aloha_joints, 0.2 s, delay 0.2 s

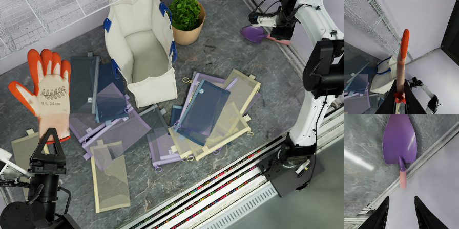R joints -26 120 100 -61 10 -71, 383 -526 83, 4 -24 -97, 68 -71 20, 51. L joints 14 57 49 8 45 -59, 344 261 373, 85 -53 -1, -27 -45 85, 13. Camera 102 87 1010, 22 -13 -97, -51 -86 0
[0.240, 0.987, 0.858, 0.141, 0.785, -1.023, 0.14, -0.451, 2.097, 1.744, -1.070, 0.179, -1.235, 0.53]

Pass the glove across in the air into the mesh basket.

[0.344, 1.233, 1.261, -0.069, 0.537, -0.661, 0.07, -0.443, 2.114, 1.773, -1.033, 0.158, -1.295, 0.53]
